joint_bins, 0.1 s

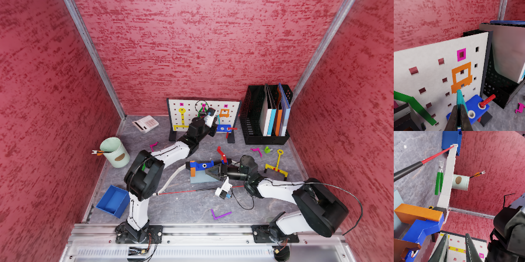R joints 34 84 26 46 -46 -106, 231 -4 162, 15 98 -16, -11 17 98, 20. L joints -35 113 80 26 2 2, 487 -46 248, 79 -60 -12, -61 -79 -4, 6. Camera -111 64 879, 63 -2 -77, -1 -100 2

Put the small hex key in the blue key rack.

128 128 128 128 128 128 53 128 129 127 129 128 128 0
